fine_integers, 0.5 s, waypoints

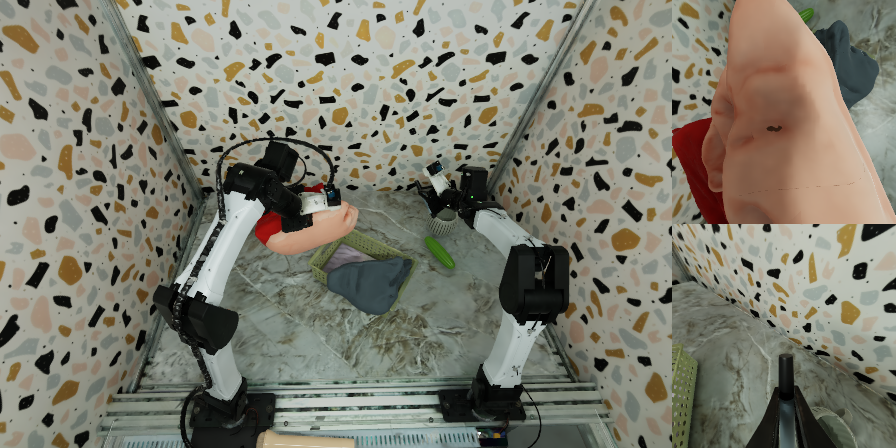R 560 -231 202, 76 47 -45, 58 -81 14, 14. L 366 109 301, 33 -44 -83, -94 -11 -31, 4. Camera -125 62 875, 64 -2 -77, -2 -100 0
55974,-23147,20168,-23543,-8651,-15189,1442,36631,10927,30053,21010,-20266,8672,411

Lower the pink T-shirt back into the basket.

60552,-31202,20716,-22574,-3764,-18537,0,38238,749,30443,19359,-20925,9820,0
